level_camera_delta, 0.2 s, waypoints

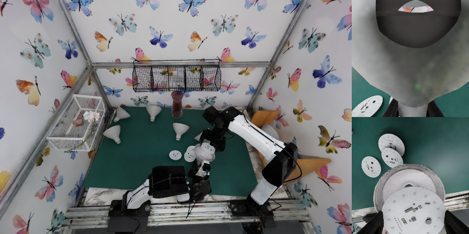R 177 684 396, -18 98 -5, 89 14 -44, 78. L 135 798 367, 14 5 99, 94 31 -15, 34. Camera 885, 0 75 66, 100 -1 0

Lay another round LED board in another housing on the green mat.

R499498495503500502490 L506490498501499493466
